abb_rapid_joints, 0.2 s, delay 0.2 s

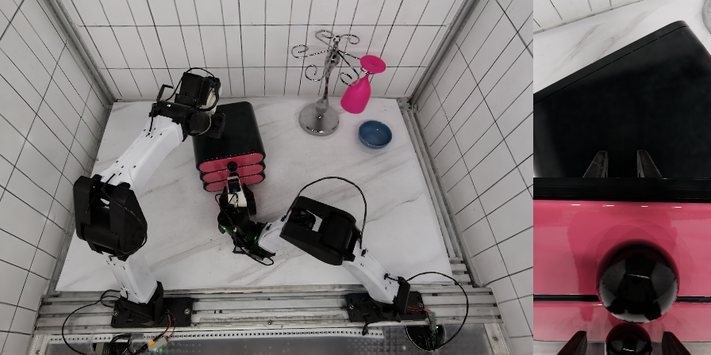R joints 63 135 65 48 51 17, 346 100 37, 96 17 -23, 18 -98 1, 55. L joints -18 105 95 -41 0 -1, 470 147 201, 59 -19 -79, -31 -95 0, 23. Camera -109 22 884, 50 -2 -86, -3 -100 1
T_ROB_R: MoveAbsJ [63.3,134.9,65.5,47.7,51.5,17.0], vmax, fine, tool0;
T_ROB_R: g_MoveTo 54.5;
T_ROB_L: MoveAbsJ [-18.4,105.2,95.1,-41.1,-0.3,-0.8], vmax, fine, tool0;
T_ROB_L: g_MoveTo 23.0;

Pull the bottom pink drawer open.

T_ROB_R: MoveAbsJ [63.1,134.5,64.7,48.1,51.4,16.9], vmax, fine, tool0;
T_ROB_R: g_MoveTo 49.0;
T_ROB_L: MoveAbsJ [-18.5,106.3,92.9,-41.1,-0.6,-0.8], vmax, fine, tool0;
T_ROB_L: g_MoveTo 21.7;
